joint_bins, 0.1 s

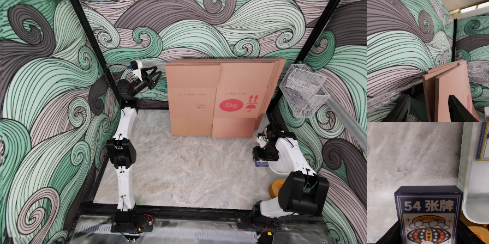R joints -14 86 68 -67 -1 -10, 265 -369 123, 10 -1 -100, -7 -100 0, 61. L joints 0 138 140 32 53 -30, 600 163 466, 48 -80 35, -86 -51 3, 50. Camera -110 38 911, 64 0 -77, -2 -100 -2

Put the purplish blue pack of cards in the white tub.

122 131 131 127 127 122 142 128 128 128 128 128 128 141
